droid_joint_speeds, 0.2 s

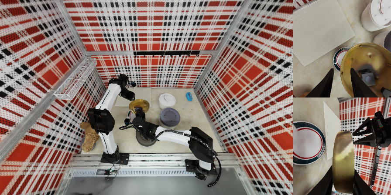R joints 70 116 79 11 47 -67, 300 156 183, 90 32 -31, 31 4 95, 35. L joints -4 110 110 -73 16 21, 419 234 203, 25 -29 -93, -47 -87 14, 41. Camera -49 62 796, 64 6 -77, 8 -100 -1

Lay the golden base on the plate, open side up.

[0.00, 0.00, 0.02, -0.05, -0.03, 0.02, 1.00, 0.03, -0.15, -0.51, 0.44, 0.03, -0.01, 0.57]
